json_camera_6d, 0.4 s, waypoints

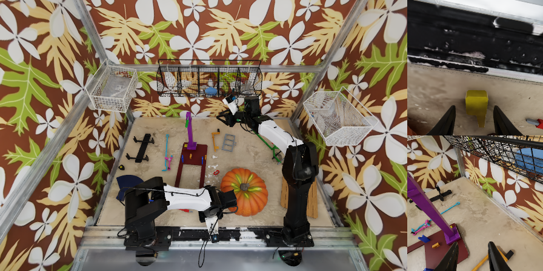R 89 -103 900, -80 -12 59, 54 -56 63, 35. L 29 377 794, 0 62 78, -99 13 -10, 45. Camera 881, 0 -63 -78
{"right": {"position": [0.089, -0.103, 0.900], "rotation": [-0.252, -0.820, -0.514, 0.543, -0.559, 0.626], "gripper": 0.035}, "left": {"position": [0.029, 0.377, 0.794], "rotation": [0.168, 0.772, -0.613, -0.986, 0.134, -0.101], "gripper": 0.045}}

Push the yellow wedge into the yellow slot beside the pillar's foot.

{"right": {"position": [0.089, -0.103, 0.900], "rotation": [-0.252, -0.821, -0.513, 0.544, -0.559, 0.626], "gripper": 0.036}, "left": {"position": [0.026, 0.384, 0.800], "rotation": [0.160, 0.774, -0.612, -0.987, 0.127, -0.097], "gripper": 0.046}}
